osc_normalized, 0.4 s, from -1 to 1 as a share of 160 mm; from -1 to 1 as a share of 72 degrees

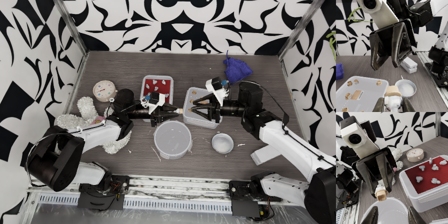R 251 -47 241, 16 96 -21, 92 -22 -32, 32. L 236 24 220, 4 -100 -3, -100 -4 -3, 20. Camera -99 29 843, 47 3 -88, 5 -100 -1

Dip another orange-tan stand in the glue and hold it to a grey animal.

[0.224, -0.137, -0.247, -0.176, 0.368, -0.273, 0.28, -0.236, -0.176, -0.377, 0.209, -0.012, -0.112, 1.00]
